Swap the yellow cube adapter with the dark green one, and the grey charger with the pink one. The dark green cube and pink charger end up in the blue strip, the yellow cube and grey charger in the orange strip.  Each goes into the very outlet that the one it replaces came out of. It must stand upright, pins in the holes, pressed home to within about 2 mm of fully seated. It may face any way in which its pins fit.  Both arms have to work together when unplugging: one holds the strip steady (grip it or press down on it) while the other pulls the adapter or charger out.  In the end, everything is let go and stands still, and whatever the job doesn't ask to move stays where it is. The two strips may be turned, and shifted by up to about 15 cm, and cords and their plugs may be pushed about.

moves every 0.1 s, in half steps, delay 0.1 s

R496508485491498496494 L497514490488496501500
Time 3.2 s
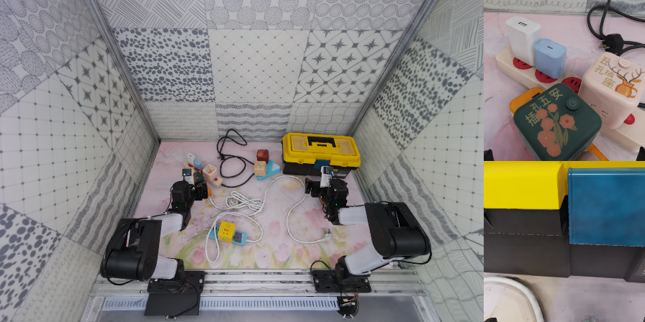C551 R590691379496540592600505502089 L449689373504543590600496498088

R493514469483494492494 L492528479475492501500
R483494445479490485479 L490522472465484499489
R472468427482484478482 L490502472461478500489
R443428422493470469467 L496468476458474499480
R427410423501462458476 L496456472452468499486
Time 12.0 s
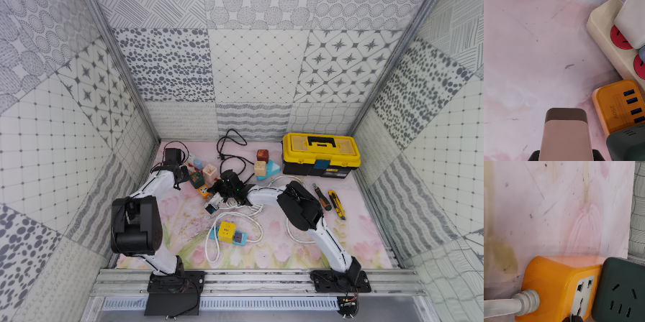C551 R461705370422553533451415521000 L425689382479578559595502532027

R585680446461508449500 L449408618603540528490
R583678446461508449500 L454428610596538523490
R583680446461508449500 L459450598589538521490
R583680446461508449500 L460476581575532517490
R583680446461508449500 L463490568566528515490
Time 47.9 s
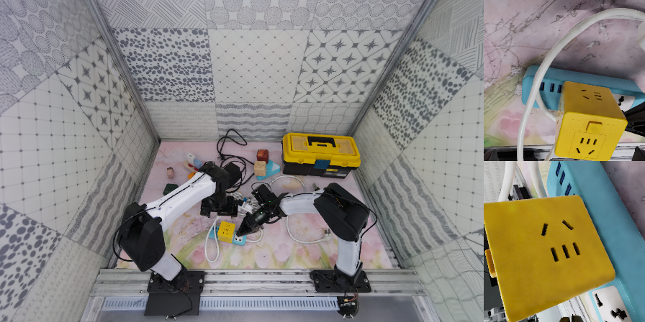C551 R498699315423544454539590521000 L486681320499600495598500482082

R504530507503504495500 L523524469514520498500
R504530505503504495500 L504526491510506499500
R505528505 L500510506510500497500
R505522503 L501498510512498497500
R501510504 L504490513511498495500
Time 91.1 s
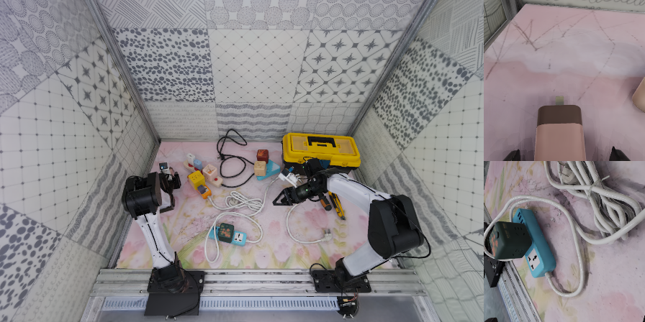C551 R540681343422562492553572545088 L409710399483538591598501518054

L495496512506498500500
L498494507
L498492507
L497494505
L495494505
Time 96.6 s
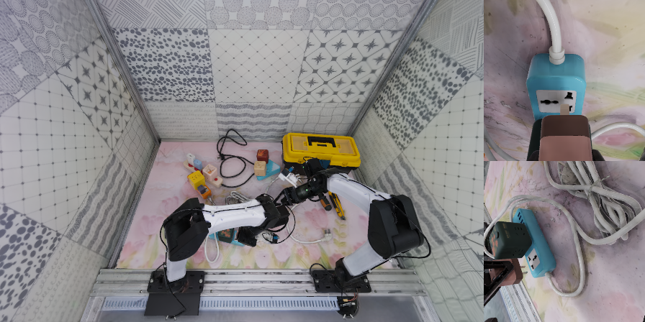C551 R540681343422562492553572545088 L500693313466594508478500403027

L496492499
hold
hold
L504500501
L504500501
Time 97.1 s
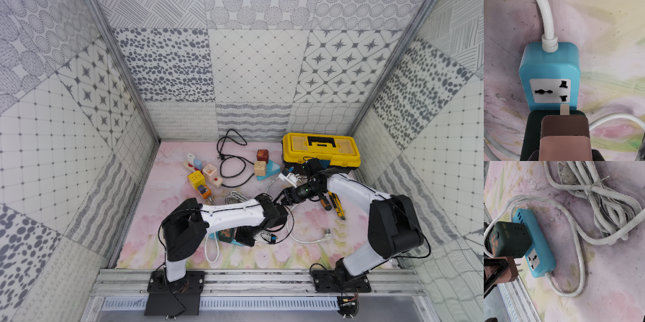C551 R540681343422562492553572545088 L499692313465593508477499403027

L504500501
L504500501
L504500501
L504500501
L504500501
L504500501
L504500501
L504500501
L504500501
L504500501
L501506502
L495510505
L491516505
L487520504498500501490
L485522500
L489524499
L491522498
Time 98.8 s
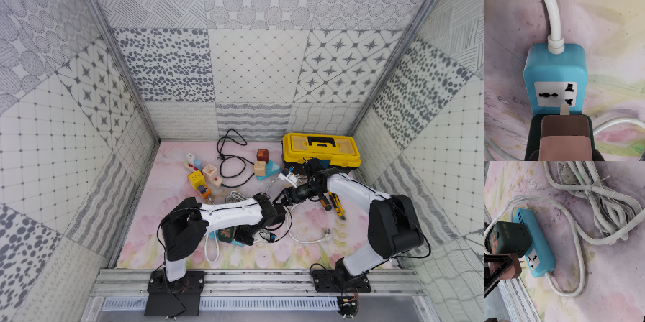C551 R540681343422562492553572545088 L498694314466594507478500402027

L493520498
L493520498
L493520496
L491518496
L490516494
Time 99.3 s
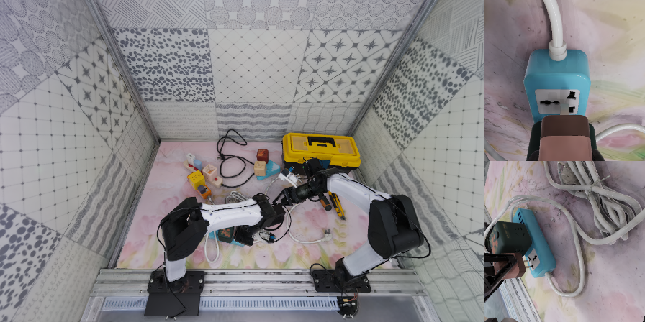C551 R540681343422562492553572545088 L499696314467594508478500403027

L491514496
L490514494
L490512494
L490512494
L493510496
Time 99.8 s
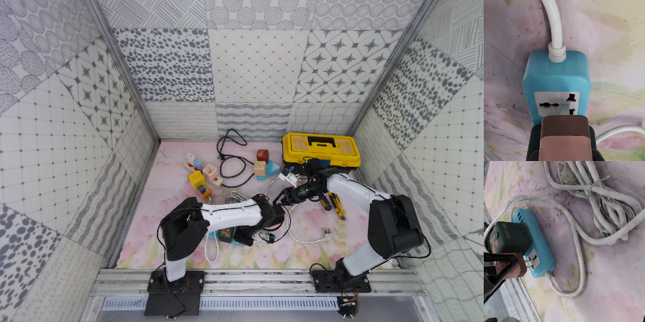C551 R540681343422562492553572545088 L498696314467594507478500403027

L495508497
L498506499
L498506499
L499504498
hold
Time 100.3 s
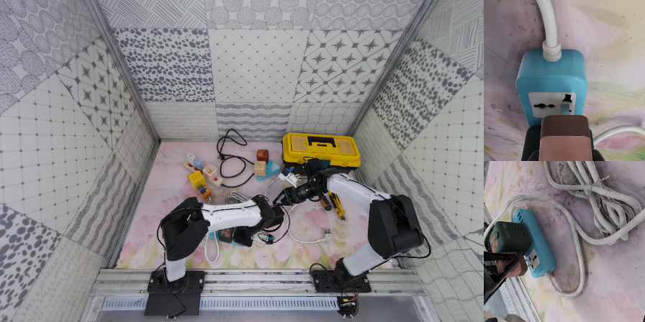C551 R540681343422562492553572545088 L498697314466594507478499403027

hold
L498504501
L496502501
L498506501
L498508501
L498512501
L501514502
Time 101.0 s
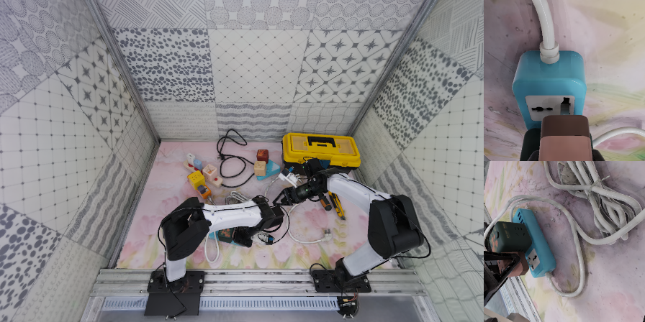C551 R540681343422562492553572545088 L497698314466594507477499403027

L498516501
L498516501
L498514501
L498514501
L498518501
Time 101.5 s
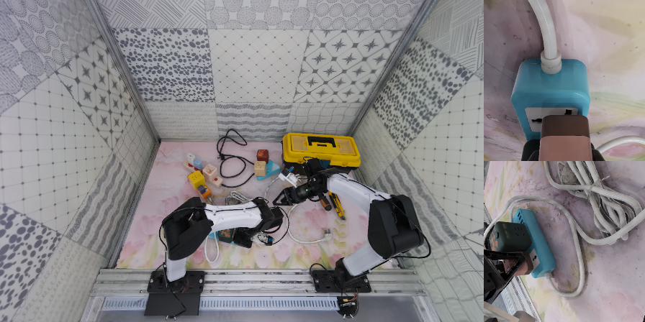C551 R540681343422562492553572545088 L497700314466594507477499403027

L498520501
L498524501
L498526501
L498520501
L498520501
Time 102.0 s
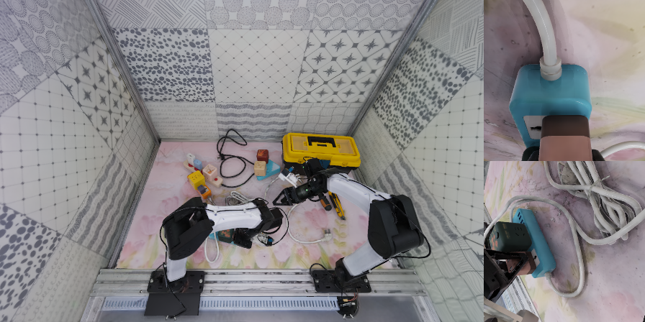C551 R540681343422562492553572545088 L497702314466594508477499403027

L498520501
L498520501
L498520501
L498520501
L498520501
L498520501
L500510500498498501514
L500500500499498502508
L500496500498498501517
L500490500500498500507
L502482499500498500514
L502478501500498500509
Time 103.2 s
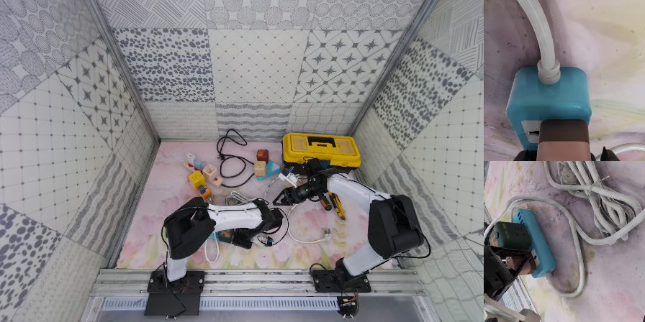C551 R540681343422562492553572545088 L497702313465593507477499403050

L501466496498500499505
L499458490493500496500
L503436489491500490500
L509412489491500482500
L519394495495498474500
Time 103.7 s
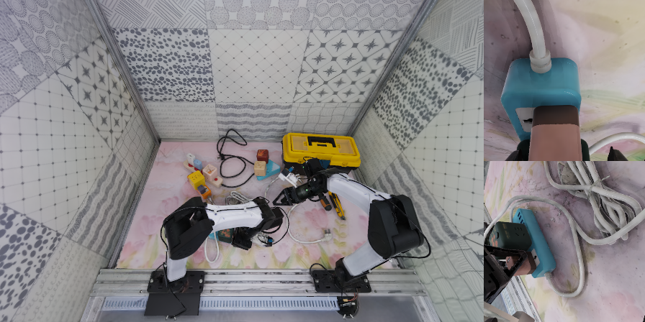C551 R540681343422562492553572545088 L498697312467594504477496403052

L522390496496498472500
L516412498498498478500
L512434499500500484500
L503458497499500490500
L501470498500500492500
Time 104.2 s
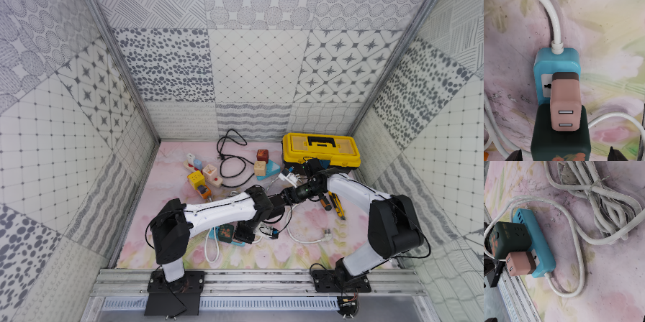C551 R540681343422562492553572545088 L502684313479598503477498403052

L499474498500498494500
L502474499500498494500
L502474499500498492500
L504474501502498491500
L502478501502500493500
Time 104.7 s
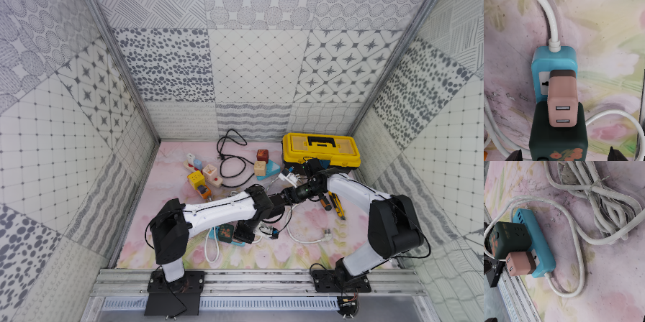C551 R540681343422562492553572545088 L502683313480598503477498403052

L502486499
L500496500
hold
hold
hold
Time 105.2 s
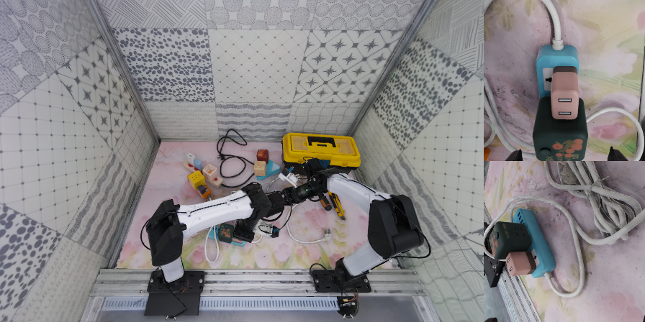C551 R540681343422562492553572545088 L502681313482598504477499403052

hold
hold
hold
hold
hold
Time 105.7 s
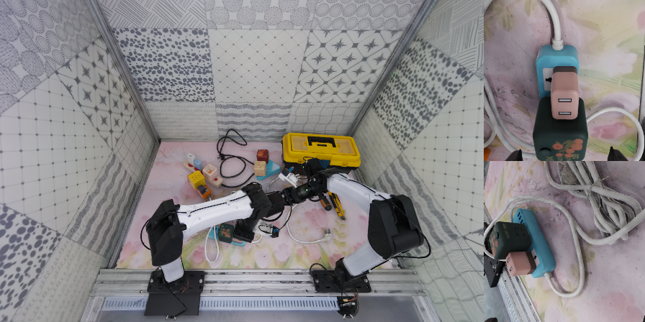C551 R540681343422562492553572545088 L502681313482598504477499403052

hold
hold
hold
hold
hold
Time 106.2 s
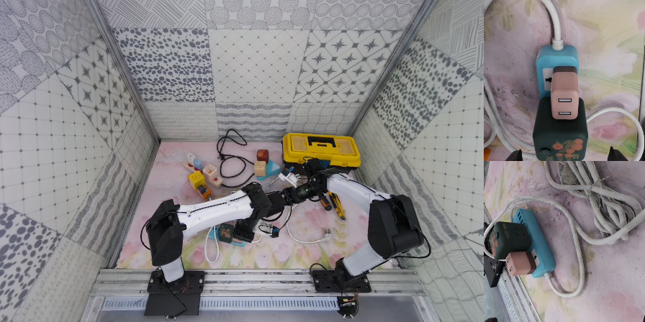C551 R540681343422562492553572545088 L502681313482598504477499403052

done
